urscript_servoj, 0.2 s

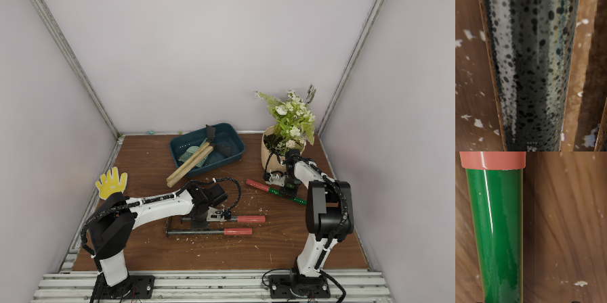R joints -1 105 69 -47 3 -68, 356 -324 34, 14 -5 -99, 90 -41 15, 50. L joints -54 107 72 -52 -12 37, 231 49 39, 19 9 -98, -98 1 -19, 21. Camera -127 -70 883, 65 1 -76, 0 -100 -1
servoj([-0.0258, 1.8240, 1.2089, -0.8229, 0.0506, -1.1853]) # right
rq_move(118) # right
servoj([-0.9409, 1.8696, 1.2636, -0.9159, -0.2029, 0.6404]) # left
rq_move(196) # left

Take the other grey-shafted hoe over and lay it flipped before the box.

servoj([-0.0283, 1.8303, 1.1875, -0.8304, 0.0527, -1.1713]) # right
rq_move(117) # right
servoj([-0.9368, 1.8813, 1.2545, -0.9174, -0.2704, 0.6302]) # left
rq_move(255) # left
